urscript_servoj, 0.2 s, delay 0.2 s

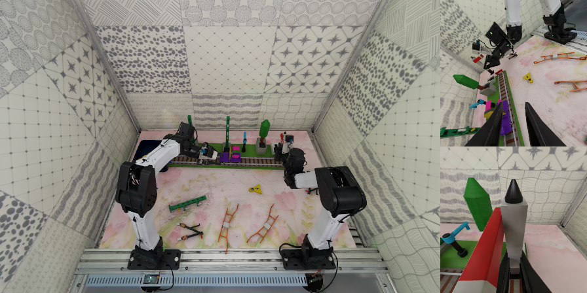R joints 5 105 42 53 4 -2, 491 -274 148, 98 2 -18, 2 -100 3, 16. L joints -16 107 86 -44 65 95, 350 47 214, -9 -93 -37, -83 27 -49, 35. Camera -135 44 878, 64 0 -76, 0 -100 0
servoj([0.0802, 1.8288, 0.7392, 0.9173, 0.0647, -0.0308]) # right
rq_move(211) # right
servoj([-0.2869, 1.8753, 1.4955, -0.7668, 1.1268, 1.6643]) # left
rq_move(157) # left

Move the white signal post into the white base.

servoj([0.0586, 1.9310, 0.8289, 0.9371, 0.0870, -0.0066]) # right
rq_move(255) # right
rq_move(156) # left
